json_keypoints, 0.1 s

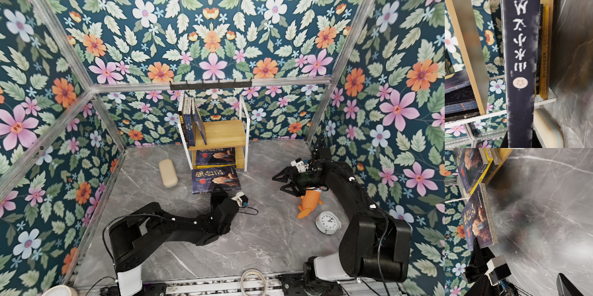R 314 -245 179, 35 67 -66, -31 -58 -75, 59. L 337 6 134, 98 5 -18, -19 7 -98, 12. Camera -99 0 821, 70 -3 -71, -6 -100 -2
{"right": {"points": [272.0, -324.6, 258.6, 325.8, -221.4, 209.3, 301.3, -267.7, 149.5]}, "left": {"points": [219.6, 0.6, 156.2, 334.5, 7.6, 118.9, 340.3, 5.4, 149.8]}}

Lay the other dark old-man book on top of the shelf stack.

{"right": {"points": [268.6, -323.7, 260.9, 322.3, -219.8, 212.5, 297.1, -266.3, 151.7]}, "left": {"points": [231.1, -11.7, 168.6, 348.4, -14.0, 141.3, 351.3, -13.8, 161.1]}}
